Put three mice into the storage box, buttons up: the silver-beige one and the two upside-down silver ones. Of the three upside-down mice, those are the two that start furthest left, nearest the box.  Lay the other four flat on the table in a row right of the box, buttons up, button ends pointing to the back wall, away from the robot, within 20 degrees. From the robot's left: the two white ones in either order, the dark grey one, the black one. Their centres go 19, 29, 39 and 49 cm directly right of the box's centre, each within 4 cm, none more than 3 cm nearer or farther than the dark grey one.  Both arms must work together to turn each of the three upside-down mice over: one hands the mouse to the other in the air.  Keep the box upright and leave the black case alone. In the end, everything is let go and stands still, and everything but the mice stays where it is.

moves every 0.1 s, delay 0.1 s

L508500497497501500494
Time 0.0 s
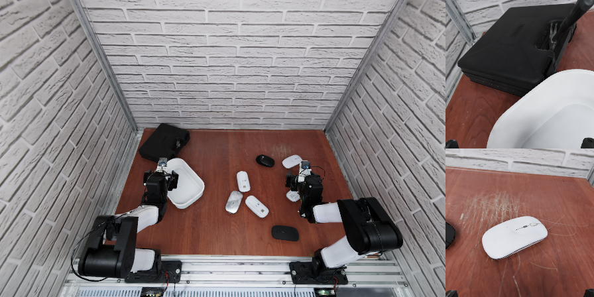C551 R595700374513534593599487491092 L435695372479538590595528511093

L515499494494502500494
L528497489490503499489
L535491487488503499492
L529491489489501499495
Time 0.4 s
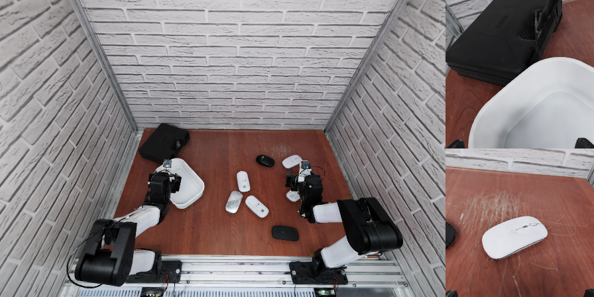C551 R595700374513534593599487491092 L443695369485546588596528502080

L527497485486500499500
L527503481482499500500
L530501480482500500500
L531498480483500500500
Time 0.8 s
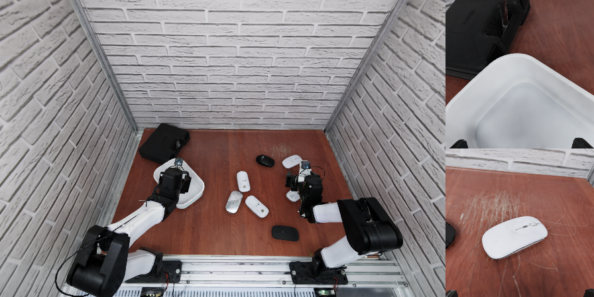C551 R595700374513534593599487491092 L456694366491558581596526492079

L530500479482500500500
L530502478481500501500
L531505478480500501500
L531506477480500502500
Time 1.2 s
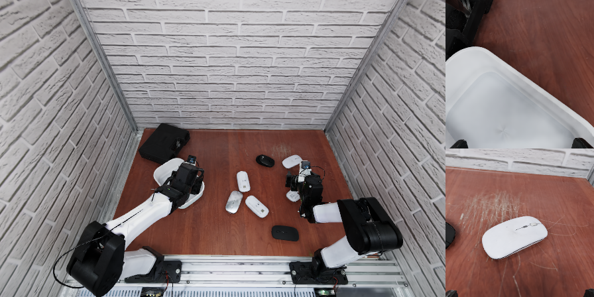C551 R595700374513534593599487491092 L469692361496570571596522483079

L529507476481500502500
L530506476481500502500
L532506476481501501500
L533505477481501501500
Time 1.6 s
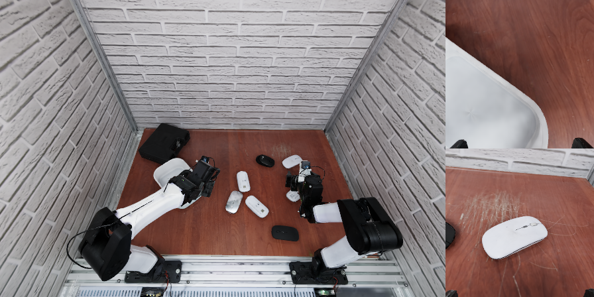C551 R595700374513534593599487491092 L481693356498582558595519476079

L534506476481502501500
L534507475480502501500
L533507475480503501500
L534507475480503501500
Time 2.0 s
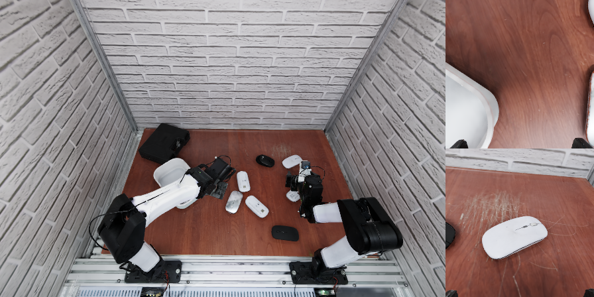C551 R595700374513534593599487491092 L493694352501589545594514469079

L533507475480503501500
L531507476482503501500
L520506480485501502500
L514505481487501502500
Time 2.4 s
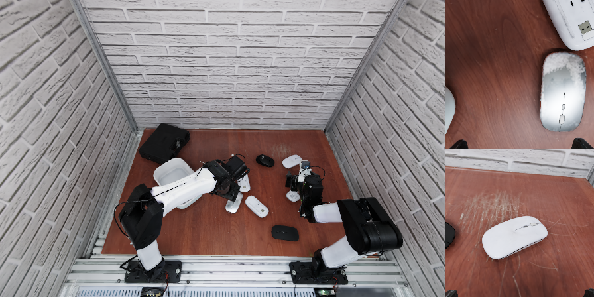C551 R595700374513534593599487491092 L506695346505596528592507462079

L512504484489501502500
L513503486490501502500
L512503487491501502500
L509503488492501502500
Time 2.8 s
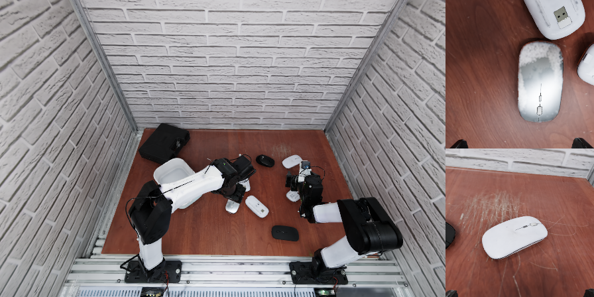C551 R595700374513534593599487491092 L511696344506598520592503461079

L505503490493501503500
L505502491494501503500
L506502491494501503500
L506502491494501503500
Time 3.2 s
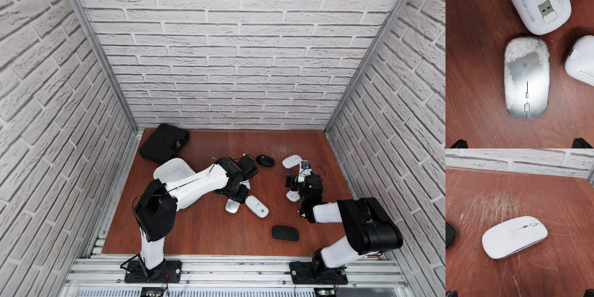C551 R595700374513534593599487491092 L514696342506599516591501459079

L505503491495501503500
L502503493496500503500
L499502494496500503500
L498502495497500503500
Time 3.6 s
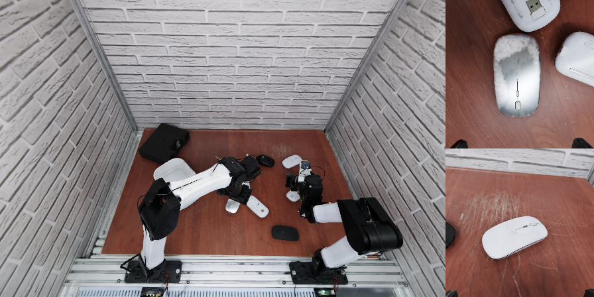C551 R595700374513534593599487491092 L516696341506599513591500459079

L498501496498500502500
L498502496498499503500
L498502496498499503500
L498502497
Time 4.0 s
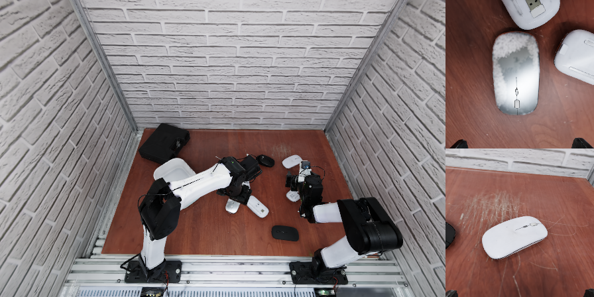C551 R595700374513534593599487491092 L516697341505599512591500459079

L498501498
hold
hold
hold
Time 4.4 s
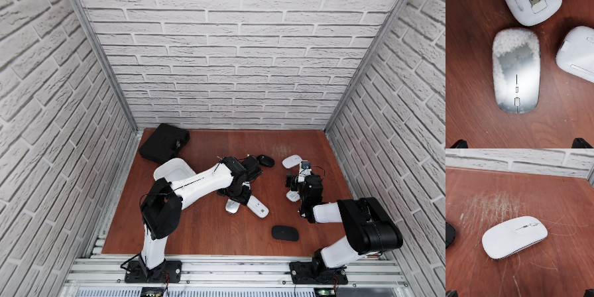C551 R595700374513534593599487491092 L516697340504599511591500459079

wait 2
L500510502
L500520504
L500534505
L499546506
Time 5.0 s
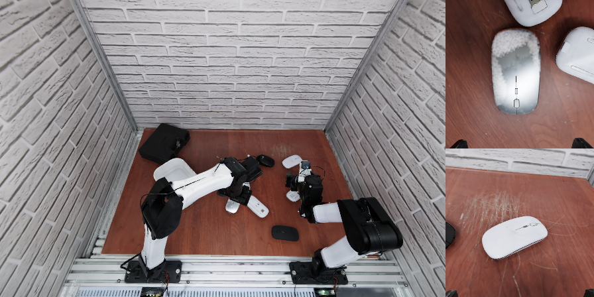C551 R595700374513534593599487491092 L516700340504599511591501459079

L499545508
L501542510
L503539511502501497500
L502532511503501497500
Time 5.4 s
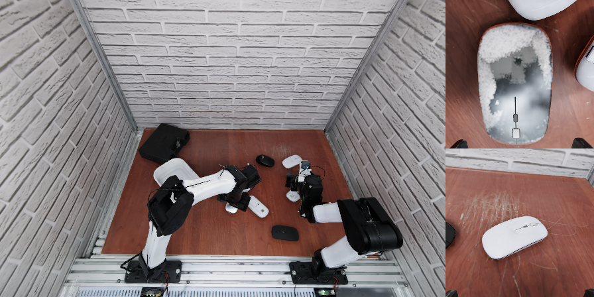C551 R595700374513534593599487491092 L516712340502600509591502459079

L501527509
L500516507
L499509506
L497506504
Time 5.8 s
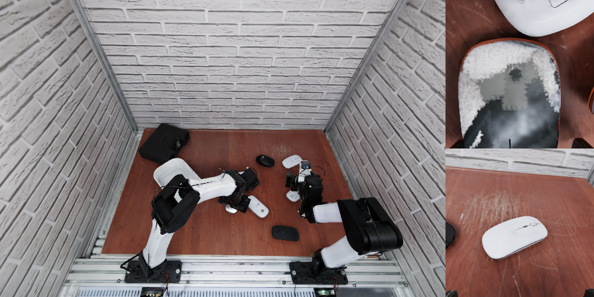C551 R595700374513534593599487491092 L517719342504599511591501459079

L495505503
L494505502500500501494
L494504502499500501494
L497503501500500501488
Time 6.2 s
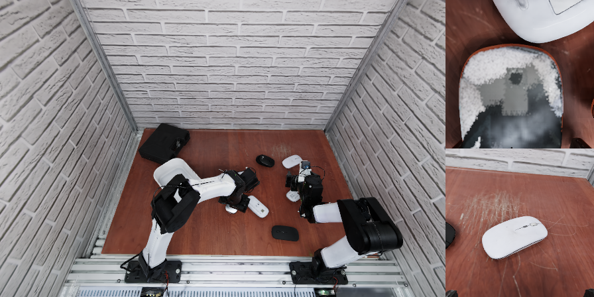C551 R595700374513534593599487491092 L517720343504599511591501459074

L498502500500500500488
L499502499500500500488
L500501499500500500488
L501499500500500500488
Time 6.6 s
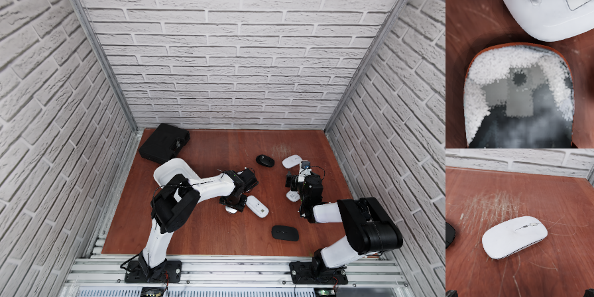C551 R595700374513534593599487491092 L516721343504599511591501459056

L501499501500500500488
L501498501500500500494
L501498501500500500494
R495500496497498499494 L501486501500501500494
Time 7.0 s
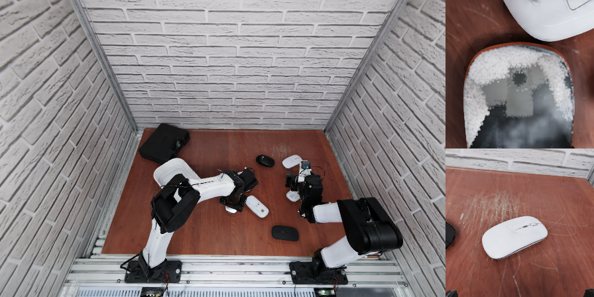C551 R595700374513534593599487491092 L516721343504599511591501459056

R491500492494496499494 L501475500500501500504
R485499487491493498489 L501460502501502500500
R480497484489491497492 L500450502501503500500
R478500483487490497495 L498442501502503499500
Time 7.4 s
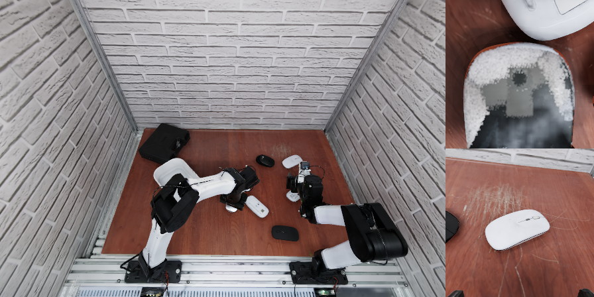C551 R593699371511540591599485495080 L516715343502600510591502458056

R483504487488492497500 L496450500502502499500
R483504488488492498500 L484453503502503499500
R481502487487491497500 L473457507502505500500
R477497485487490497500 L465456511502506500500
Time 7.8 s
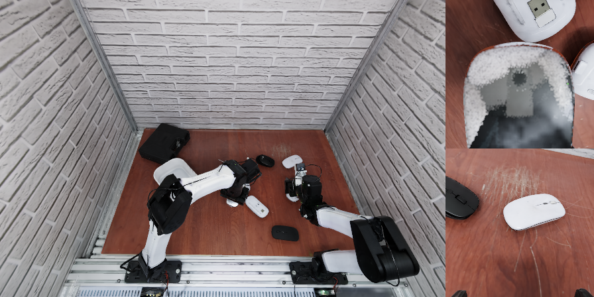C551 R589702366506552585598482505079 L514705345502599510589502455056

R482494489491492498500 L474460509503505499500
R483497488490492498500 L474465510503506498500
R483501485488492498500 L470471511503507499500
R479498483486490498500 L463475513503508499500
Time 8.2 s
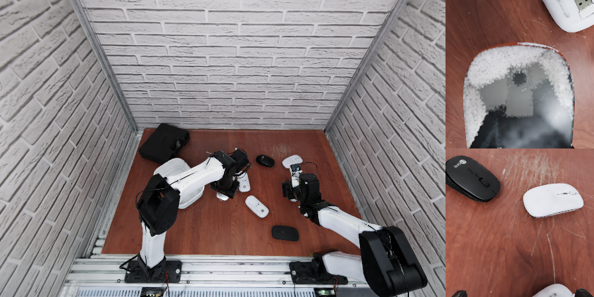C551 R584701362501561579597480514079 L504698349501599510587504452056

R482494488490492498500 L468478510503507499500
R483494487490492498500 L467482508502508499500
R482497484489492498500 L467486508502509499500
R479497482487490498500 L462488510502510499500
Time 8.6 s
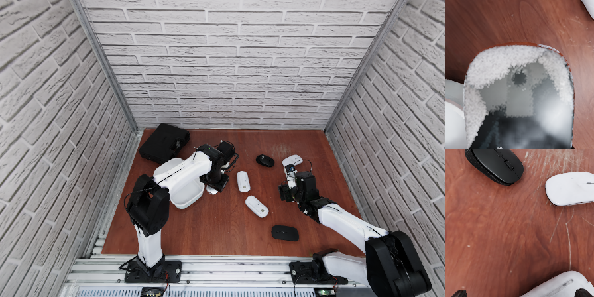C551 R579701358497570572595480524079 L493695354500599511585505447056

R483494486490492499500 L469487509502508498500
R483494486490492499500 L471486510503508498500
R482496483489492498500 L471487510503510498500
R479495481488490498500 L466488511504510498500
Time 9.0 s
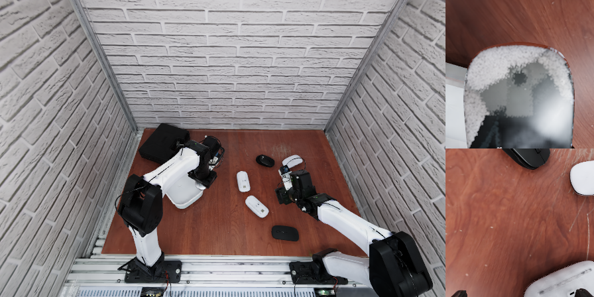C551 R574701354493577563592481533079 L481695358499599511582507443056

R483495485490492499500 L472489510504508498500
R485497484489493498500 L472489511504509498500
R483499482487492498500 L472489513505510498500
R480499480486491497500 L467490515505511498500
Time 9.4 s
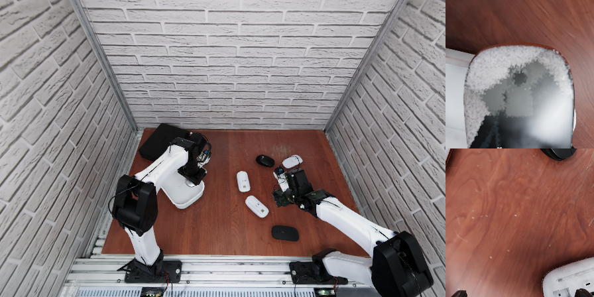C551 R569700350490583555589483542079 L469695362499599511578508438056

R484499484488492498500 L472490512505509497500
R485500482487492498500 L473490512505510497500
R484500481486492498500 L474492513505511497500
R480499479485491498500 L470493515505512498500
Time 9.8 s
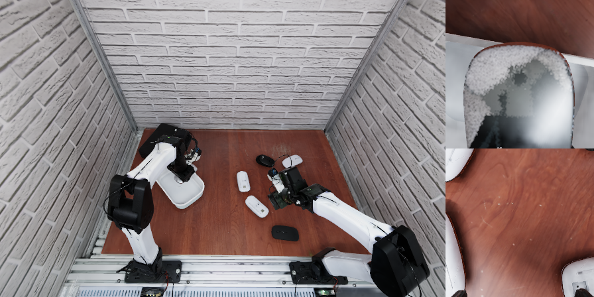C551 R565699346489589544585486550079 L458695367499599512574509434056

R484499482488493498500 L476493513504509498500
R485500480487493498500 L479494513504509498500
R485500479486493498500 L484495514504509498500
R483499480486492498500 L485495516504509497500
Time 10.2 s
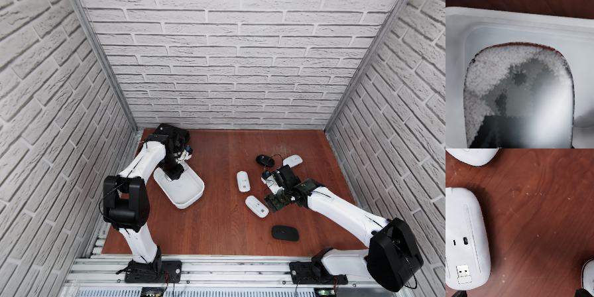C551 R559700342488594533581489558079 L447695369498599513570510429056

R485498482488493498500 L486495516504507497500
R488498482489494498500 L490494514504506497500
R490499483489495498500 L495493512504505497500
R490499485490495499500 L499493511504505497500
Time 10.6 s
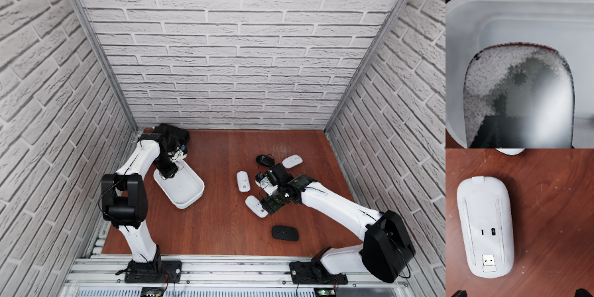C551 R555699339489596524576493564079 L441696371499599513567511426056

R491498487491496499500 L499493510504504497500
R492498487492496499500 L500493510504503497500
R491498488492496499500 L501493509504502497500
R491498488492496499500 L503493509504501496500
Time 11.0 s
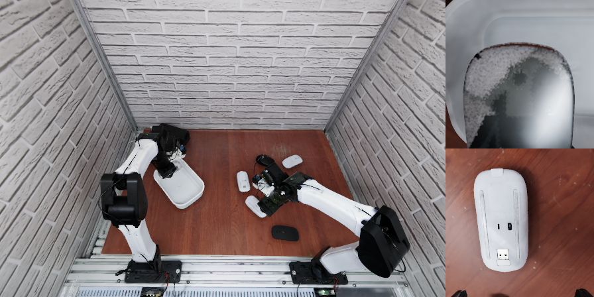C551 R553699337489598518574496567079 L440696372499599513564511424056

R493498489493497500500 L504493508504501496500
R495497491495498500500 L504493507504501496500
R497497493496499500500 L505493507504501497500
R497497494496499500500 L505493507503500497500
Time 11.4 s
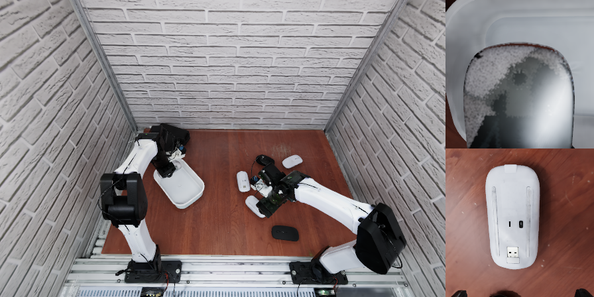C551 R552700335490598514573498568079 L440696373499599514564511424056

R497497495497499500500 L504493506503500497500
R497497495497499500500 L503494505502500498500
R498498496 L502498501
R499499497
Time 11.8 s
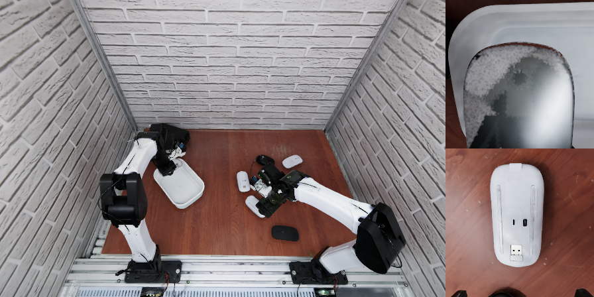C551 R551699335489599513572499569079 L441694374502599516564511424056

hold
hold
hold
hold
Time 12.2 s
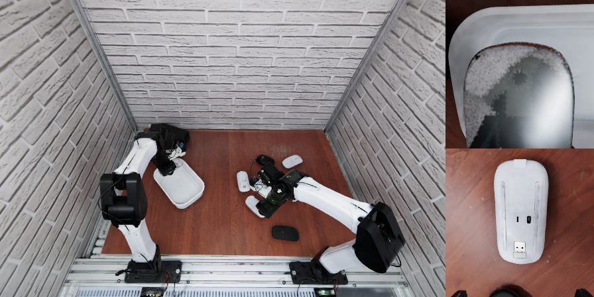C551 R551699334490599511572500569079 L441694374502599516564511424056

hold
R498505503 L499510503
R495510506 L498520507
R492521509 L497534509
R489529513 L496547509
R491524511502501501500 L497540505
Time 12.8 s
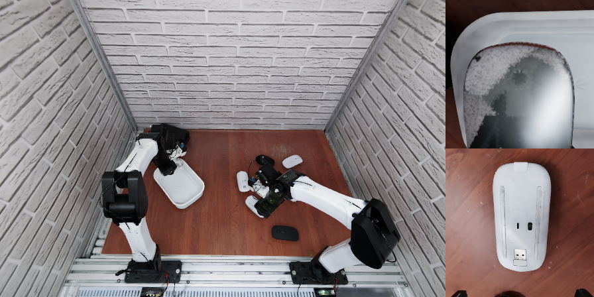C551 R549703336490599510572500569079 L441701377502599516564511424056

R493528508 L497537505
R494530507 L497533506
R495532506 L497533504
R497531505 L497534503
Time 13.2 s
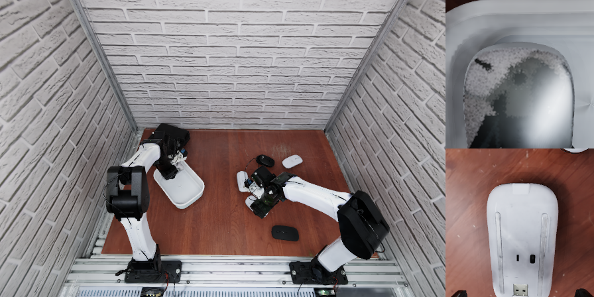C551 R548712338491599510573500569079 L440711378502599516565511425056

R497523505 L498527502
R498516505502501502500 L498521501
R499510503 L499514500
R501508501 L499511498
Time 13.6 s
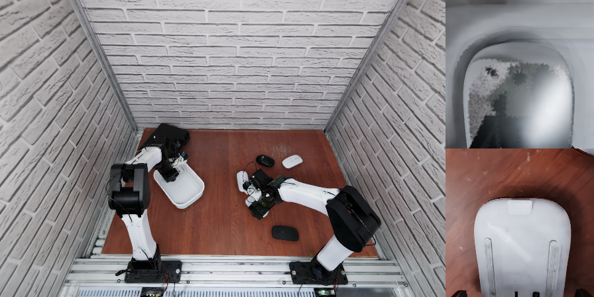C551 R546716339490599511573500569079 L439716379502599517565512425056

R502507499 L499509497
R503507498 L499509495
R504507497500500499494 L499510494498501500514
R504507497500500499494 L499509494498501500508
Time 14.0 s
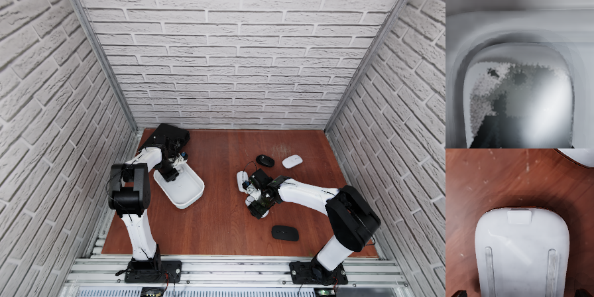C551 R546717340489599512573500569076 L439717379502598518564512425059

R504505497500500499488 L500506496
R502503500500500500488 L500503498
R501501501500500500488 L501501499
R500500501500500500488 L501501499
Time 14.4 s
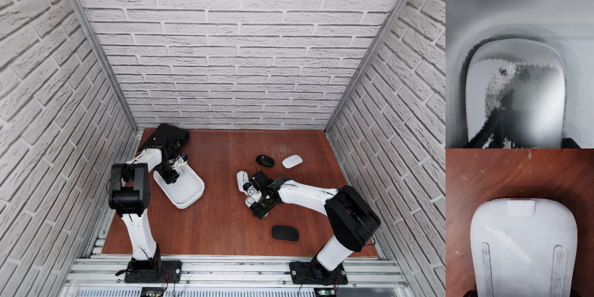C551 R547718339489599512573500569060 L439718379502599517564512424064

R501500500500500500488
R501500500500500500488
R501500500500500500494
R500500500500500500494
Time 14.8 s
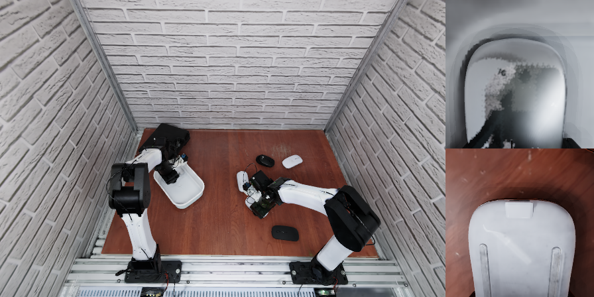C551 R547718339489599512573500569056 L439718379502599517564512424064

R500488500500500502494 L501481498
R500476500499501505504 L501463498
R497457500497502512500 L503439498501499499520
R492439502497503519500 L505419500503499497520
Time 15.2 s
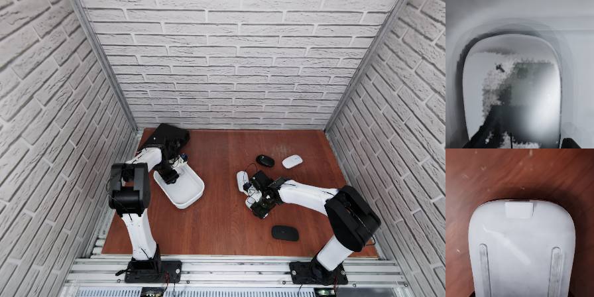C551 R548717338488599508574504567056 L439715378502599513564509424073

R485434505498504526500 L514419495506495490511
R482440502497503528500 L522429487507491484500
R481454497494502528500 L528449480506488479500
R479461496493502529500 L530462480505486476500
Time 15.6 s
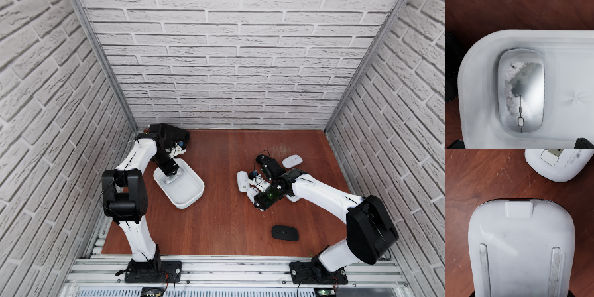C551 R545701340465593508575523562056 L444694377512597521569507428083

R476461498494502530500 L531472483505486475500
R474459500495503532500 L531475487507485474500
R473459502497503533500 L530474492510485473500
R473461503497503533500 L530472495512484473500
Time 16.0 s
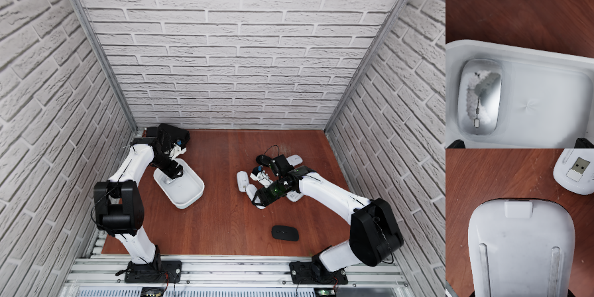C551 R541696340443582503570546555056 L453692370531592524577490437083

R474462502497503533500 L531470498512485473500
R474461503497503534500 L531469500512485473500
R475459504498504534500 L533469500511487472500
R475457505499504534500 L534469498510488471500
